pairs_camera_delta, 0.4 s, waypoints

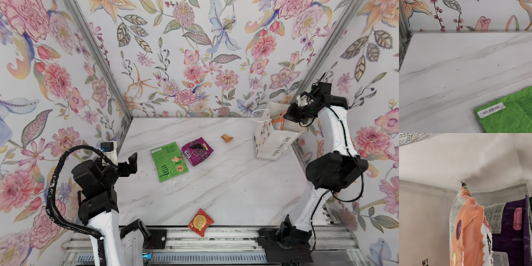R 446 -84 770, -16 7 99, 88 46 11, 5. L -316 94 624, 0 -51 86, 100 0 0, 94. Camera 799, 0 -64 -77

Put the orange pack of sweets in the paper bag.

R: position x=-3 y=+15 z=+20 rotation rx=-4.2 ry=-0.9 rz=+2.5 grip=-5 | L: position x=+0 y=+0 z=+0
